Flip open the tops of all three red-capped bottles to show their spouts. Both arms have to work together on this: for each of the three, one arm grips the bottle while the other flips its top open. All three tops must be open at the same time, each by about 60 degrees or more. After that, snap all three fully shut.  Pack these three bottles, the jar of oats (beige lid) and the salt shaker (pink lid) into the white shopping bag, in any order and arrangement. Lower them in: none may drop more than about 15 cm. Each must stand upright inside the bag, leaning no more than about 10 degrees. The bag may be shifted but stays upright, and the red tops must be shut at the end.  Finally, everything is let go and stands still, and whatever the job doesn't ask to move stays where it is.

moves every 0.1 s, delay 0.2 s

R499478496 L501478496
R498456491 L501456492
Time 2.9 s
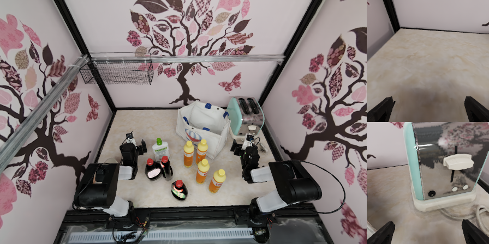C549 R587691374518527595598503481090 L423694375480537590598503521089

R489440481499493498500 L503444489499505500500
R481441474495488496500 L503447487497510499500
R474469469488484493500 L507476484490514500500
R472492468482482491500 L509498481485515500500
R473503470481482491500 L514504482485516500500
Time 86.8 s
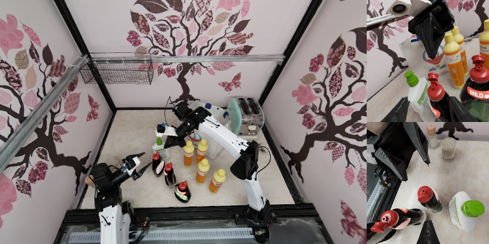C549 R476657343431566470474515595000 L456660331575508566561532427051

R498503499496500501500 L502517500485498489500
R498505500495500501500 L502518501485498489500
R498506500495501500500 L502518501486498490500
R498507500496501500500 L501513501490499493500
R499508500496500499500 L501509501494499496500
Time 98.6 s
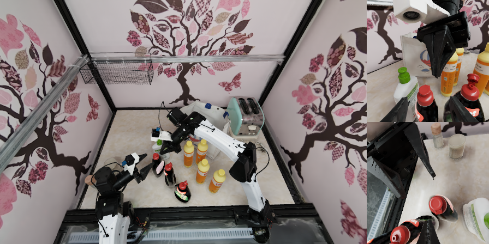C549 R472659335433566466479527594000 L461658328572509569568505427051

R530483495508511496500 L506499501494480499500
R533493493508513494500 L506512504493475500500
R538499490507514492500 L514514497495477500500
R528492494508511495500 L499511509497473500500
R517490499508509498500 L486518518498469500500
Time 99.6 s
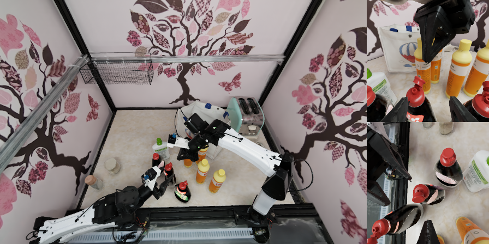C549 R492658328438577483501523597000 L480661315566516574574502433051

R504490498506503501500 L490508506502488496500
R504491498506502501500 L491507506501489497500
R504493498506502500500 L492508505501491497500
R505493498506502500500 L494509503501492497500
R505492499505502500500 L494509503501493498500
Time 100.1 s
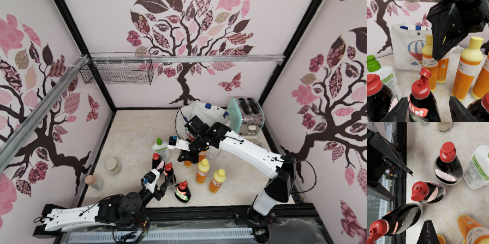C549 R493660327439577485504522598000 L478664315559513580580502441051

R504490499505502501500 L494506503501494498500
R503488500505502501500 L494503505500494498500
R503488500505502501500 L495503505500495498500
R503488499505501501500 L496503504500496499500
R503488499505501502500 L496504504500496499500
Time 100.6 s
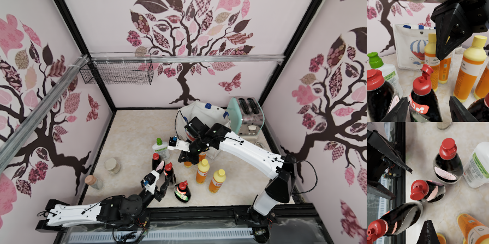C549 R493661327439578486505522598000 L477665315556511582582501443051

R503489499505501502500 L497504503500497500500
R502493500503501501500 L498503502
hold
R500504501
R499504501
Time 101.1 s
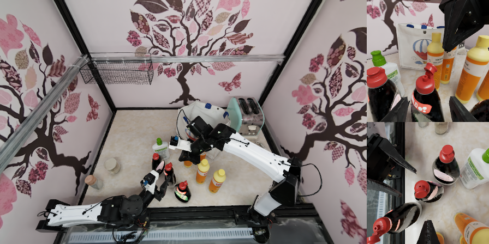C549 R494657326437577490505517598000 L477666315554511583584501446051

R499504501
R499504501
R499503501
R499503501
R499503501
R499503500
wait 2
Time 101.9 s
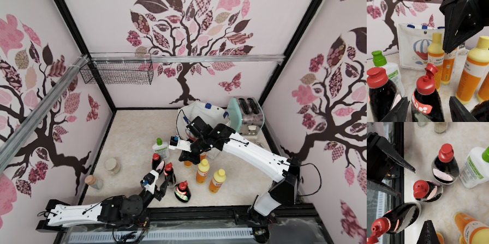C549 R494658327438578490506517598000 L476666315554511584584500446051

hold
R498501499 L504502508
R496503498 L507504516
R495504497 L510505519
R494506497 L515501515501504499500
R495505498 L516495506502507497500
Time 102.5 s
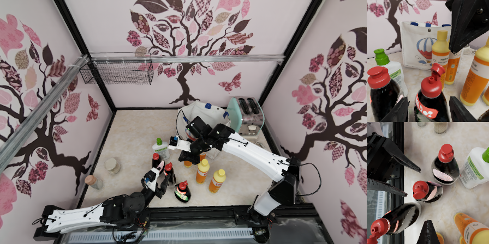C549 R493658327438578490505517598000 L476668320549513586587502450051

R496505499 L514493505502506496500
R496504500 L511493505502505496500
R497504500 L510493506502503497500
R497504500 L508494504502503498500
R497505499 L506493501503503497500
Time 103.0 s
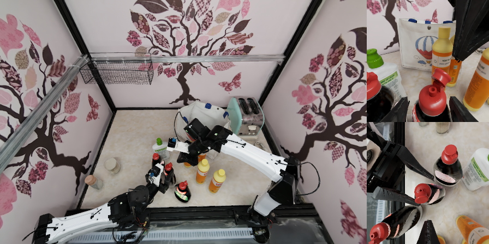C549 R491659326438578489505518598000 L479670324551514585586501448051

R495506498 L503492500503502497500
R494507498 L502492500502502498500
R494507498 L502493500502501498500
R496505500 L501493500
R498503501 L501493500
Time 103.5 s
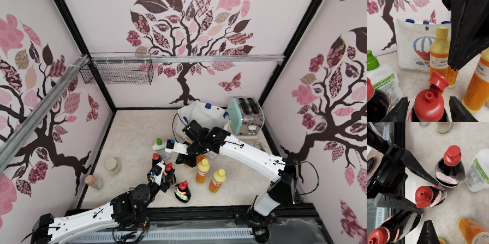C549 R490661325438578489505518598000 L481670325552513584585501447051

R499501502 L501495500
L501497500
L500497500
hold
hold
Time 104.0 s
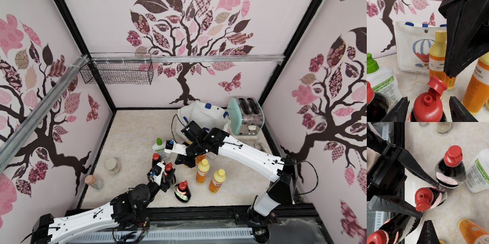C549 R489662325438578489505518598000 L481669325553511584584501446051

L500499500500500500493
L500499500500500500493
L500499500500500500486
L500499500500500500486
L500499500500500500486
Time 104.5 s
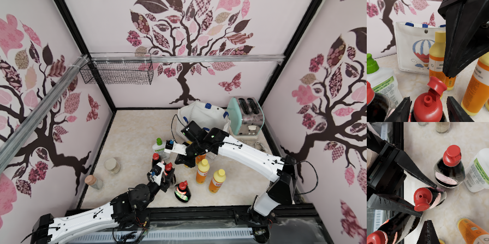C549 R489662325438578490506517598000 L481669325553511584584501446042

L500499500500500500486
L500500500500500501486
L500500500500500501486
L500501500500500501486
L500500500500500501493
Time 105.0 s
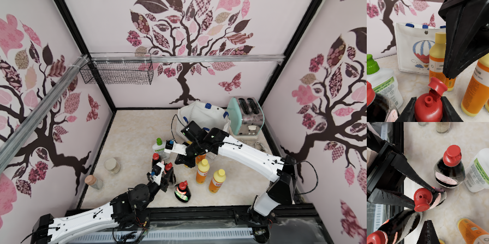C549 R489662325438578490506517598000 L481668325553510584584500446028

L500500500500500501493
L500501500500500501493
hold
hold
hold
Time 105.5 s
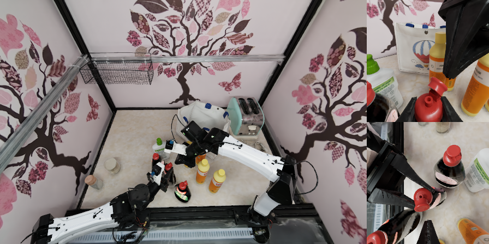C549 R489662325438578490506517598000 L481668325553511584584500446028

R496500498
R492500497
R489499497
R487496498
R487491500
R487488501502501502500
R484487500502500503500
R482487499502500504500
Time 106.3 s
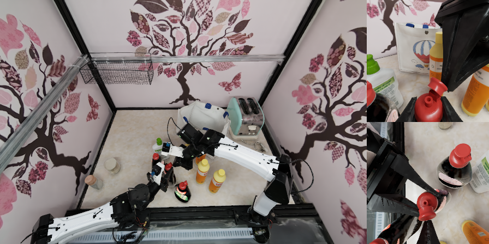C549 R487664323441580489506518598000 L481668325553511584585501447028

R479487498502499505500
R479488497502499506500
R479492498501499506500
R480495498501499506500
R482497499501499506500
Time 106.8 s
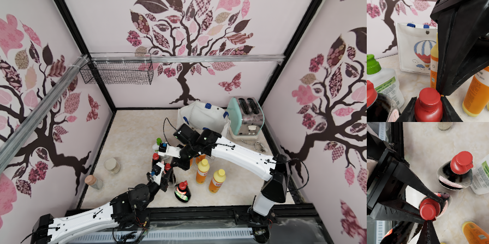C549 R484663322442581490507518598000 L481668325552511585585501447028

R481501499502498506500
R482504499502498506500
R483509500502497506500
R483507499502497506500 L502500499
R484502499502497506500 L502500499
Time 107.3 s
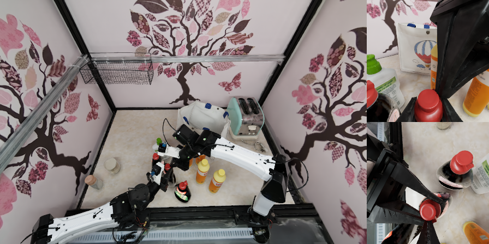C549 R483664322442581490509518598000 L481668325552511585585501448028

R483491499501497506500 L502500499
R481480499501497506500 L502500499
R485473499501497506500 L502500499
R488466500502497507500 L502501499
R491466501503497509500 L502501499
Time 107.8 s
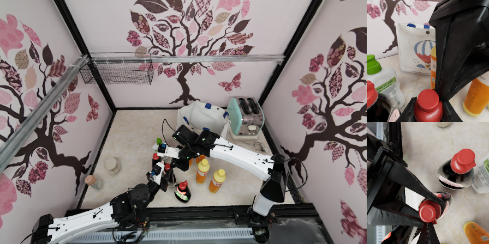C549 R483665322444582490509519598000 L481668325552511585585501448027

R493467501503497510500 L502501499
R497474501502497509500
R504482500501497506500
R507482500501498505500 L498501500
R507483499502498505500 L498501500
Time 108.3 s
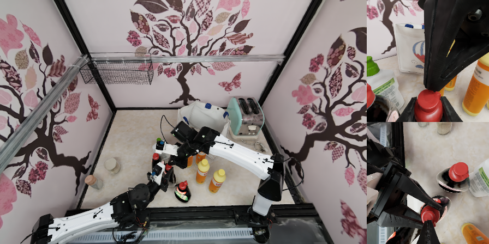C549 R481660323442581490508518598000 L481668325553510584584503446027

R507483500502498505500 L498501501
R506484499502498504500 L498501501
R505486499501498504500 L498501501
R505487499501499504500
R505487499501499504500
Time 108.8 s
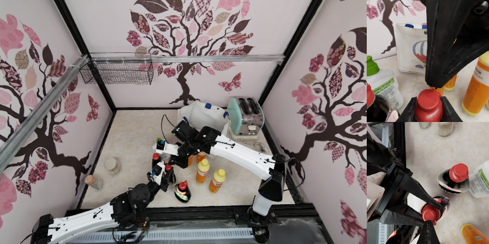C549 R482659323441580490507518598000 L481668325553510584584502446027

R505488499501499503500
R502491499
R501497499
hold
hold
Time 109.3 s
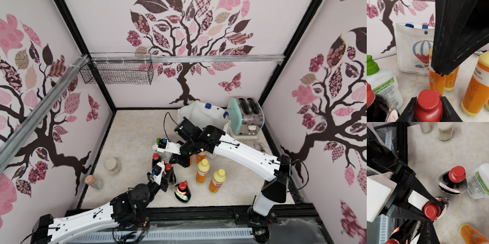C549 R483655322438578490505517598000 L481668325553511584584501446027

hold
L499501500500500500525
L499501500500500500525
L500500500500500500515
L500498501
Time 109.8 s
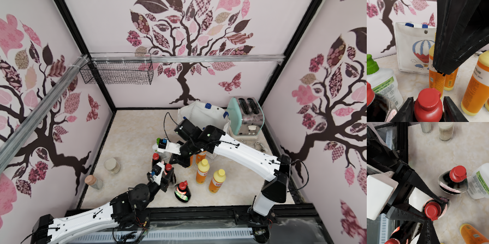C549 R483655322438578490505517598000 L481669325554511584584501446044

L500497501
L500497501
L493494490
L486492480
R504499498 L484490471
R508499496500501500500 L481491472500497502500
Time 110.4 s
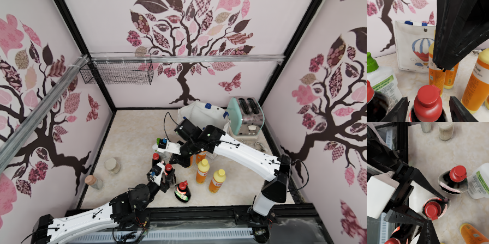C549 R483655322438578490505517598000 L481668323555511583583500445051

R521497488500503500500 L490492476499497506500
R533495481500505500500 L495487479500497505500
R537493479501506500500 L499483483501497503500
R537493479502507501500 L503487481502500502500
R535499480501508499500 L503490481502502500500
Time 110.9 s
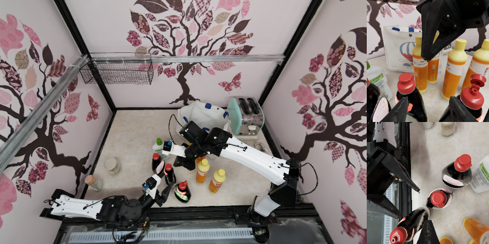C549 R490654318438578490506518598000 L482663308564510576577499436051

R532506482500508498500 L503492481502504499500
R521506488500506498500 L501492488
R516512488500505498500 L503497493500501499500
R512516489500505498500 L505502495500500499500
R511519488499504497500 L507504494499502498500
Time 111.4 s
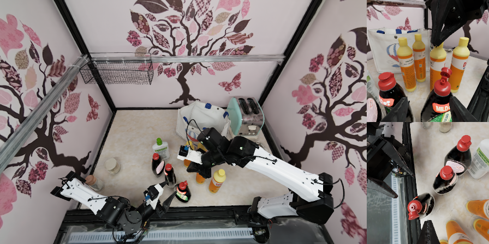C549 R503650311436577496513516598000 L485662299571510570570502429051

R508513491500504499500 L508507493
R505509495501504500500 L508509494500503500500
R504509495501504500500 L508508494500503500500
R504509496501503500500 L507506494499503500500
R503509496501503500500 L507506494500503501500
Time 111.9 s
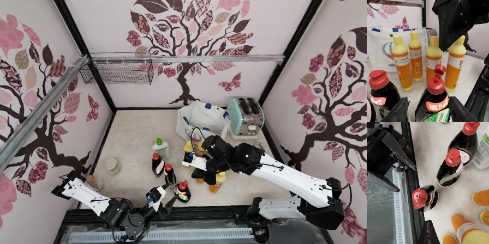C549 R507654306438578496516518597000 L488664297572510569569500428051

R504509496501503500500 L506507494500503501500
R502508496 L505507495
R501507498 L503505496
R499506500 L503503497
R499506501 L502502498
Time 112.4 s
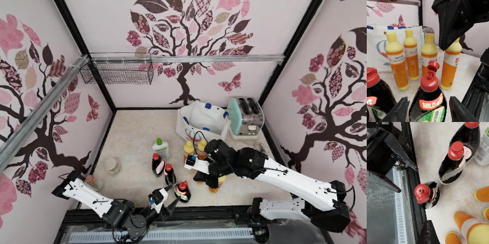C549 R509656304437578497517518597000 L490666296574511567567500426051

R499506501 L501503498
R499506501 L501503499
R499505501 L500503499
R499502501 L500502499
hold
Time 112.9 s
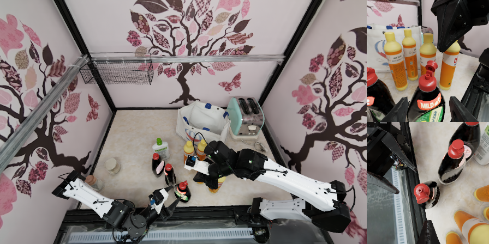C549 R509657304438578498518517597000 L490666295574510566567500425051

hold
hold
hold
hold
R499502499 L507503507
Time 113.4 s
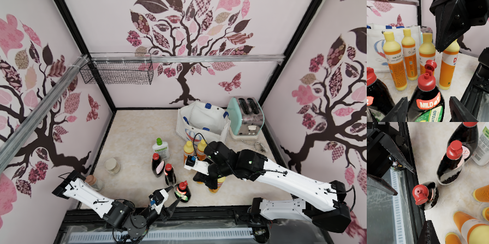C549 R509657305437578499519517597000 L490666295575510566566500425051

R497504499 L513505513
R497504499 L512503513
R496505500 L515499509500503498500
R496505501 L516494506499504496500
R495505501 L515495507499503496500
R495505501 L514495506499503496500
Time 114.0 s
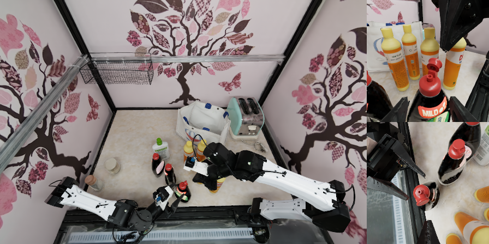C549 R508658304437578499519517597000 L493669299573513567567503426051

R495505501 L512493504499503496500
R495507501 L510492505500502495500
R496507501 L510493505500502496500
R496507501 L507492504500501496500
R495507501 L505492502500501496500
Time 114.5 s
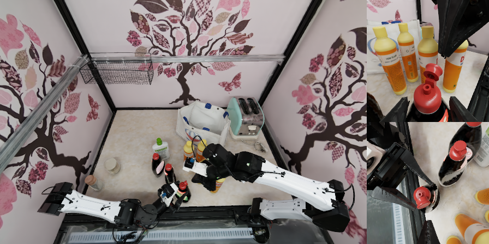C549 R507659304436577499518516597000 L498670302574514566566503425051

R494509500 L503491501500501495500
R494508501 L502491502500500496500
R496507501 L501492502500500497500
R497505502 L500494502
R498504502 L500494502
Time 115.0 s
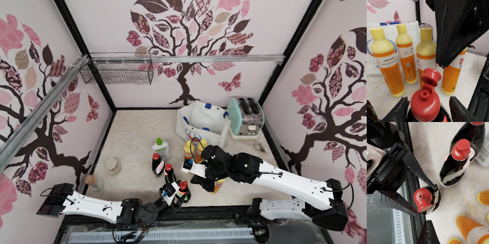C549 R506661303437577499518516597000 L499670303574513566566502425051

R498504501 L500494501
R498504501 L500495501
R498503501 L500497500
R499502501 L500498500
L500498500
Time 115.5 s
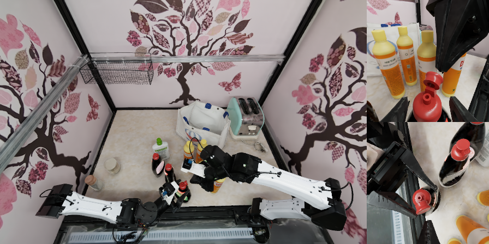C549 R506661304437578499519517597000 L499669303575511566566501425051

hold
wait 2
L501499500500500500493
L501499500500500500493
L501499500500500500486
L501499500500500500486
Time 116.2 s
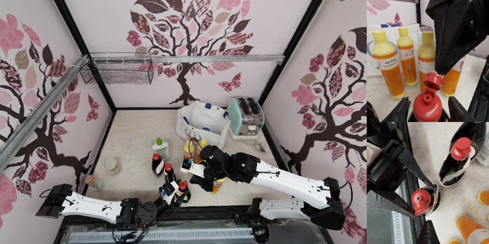C549 R506662304438578499519517597000 L499669303575511566566501425047

L501499500500500500486
L501500500500500500486
L500501500500500500486
L500501500500500500486
L500501500500500500486
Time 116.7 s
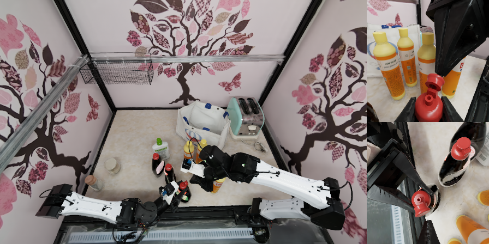C549 R506662304438578499519517597000 L499668303574511566566501425029

L500501500500500500493
L500501500500500500493
L500501500500500500493
hold
hold
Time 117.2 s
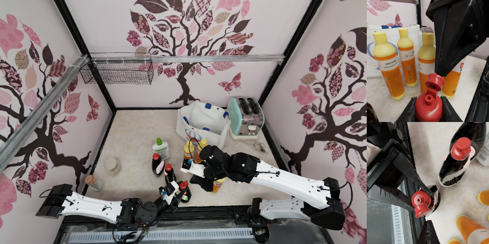C549 R506662304438578499519517597000 L499668303574510566566501425028

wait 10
R496499499
R492499497
R489498497
R487497496
R487496498
R486496497
R485496496
R485496496
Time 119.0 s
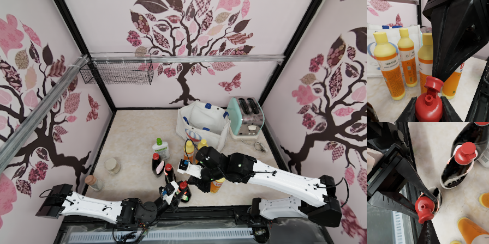C549 R503662303438579499519516597000 L499668303574510566567501425028

R485496496
R485498496
R487502496
R489506497
R492510498
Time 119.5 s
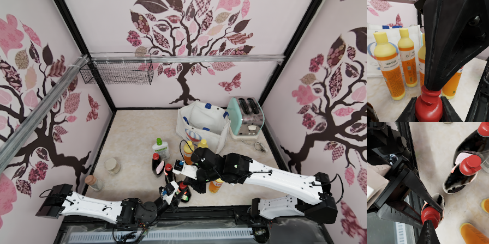C549 R498660301438578499519516597000 L499668303574510566567501425028

R495513498
R498517499
R502521499
R503519499
R505517498499501496500
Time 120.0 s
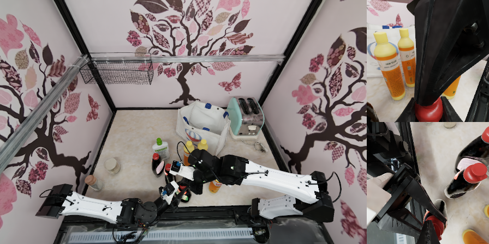C549 R495661301435576499518516597000 L499668303574510566567501425028

R506506497499501495500
R506495496499501494500
R509488497499500494500
R511482499499500496500
R514489501499500496500
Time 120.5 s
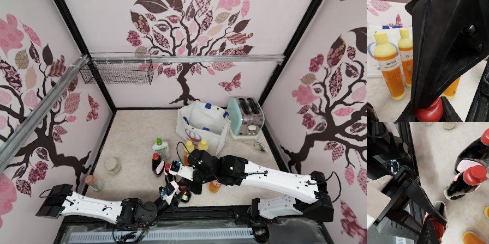C549 R494660301435576500518516597000 L499668303574510566567501425027

R516498500499500496500
R516501500499500496500
R516499500
R515497500
R512496499
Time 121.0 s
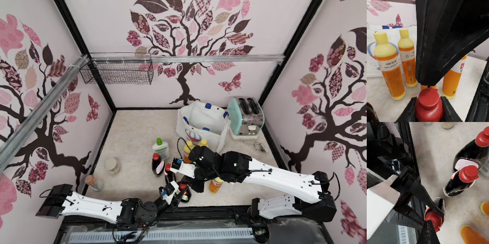C549 R496656302437578500519516597000 L499668303574510566567501425027

R509497498
R507499497
R506499497
R506499497
R506499497
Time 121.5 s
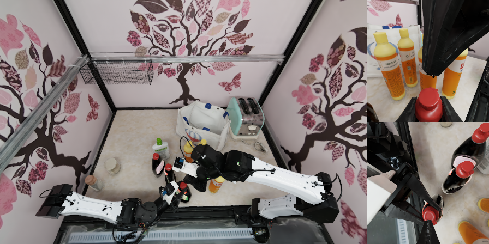C549 R498655302438578500520516597000 L499668303574510566567501425027

R505499498
R503500498
R502502499
R501503499
R500503500
R500502500
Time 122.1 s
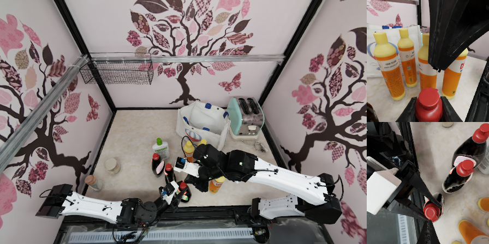C549 R500654302437578499519516597000 L499668303574510566566501425027

R500502500
R500502500
R500502500
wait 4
L500501499500500501525
L500501499500500501525
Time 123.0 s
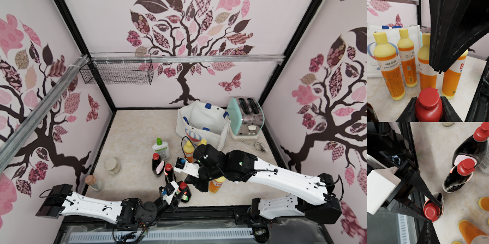C549 R500655301438578499519516597000 L499668303574510566566501425027

L499500501500500500515
L498494503500498496500
L498491503500497495500
L499491502500498495500
L488489493500498495500
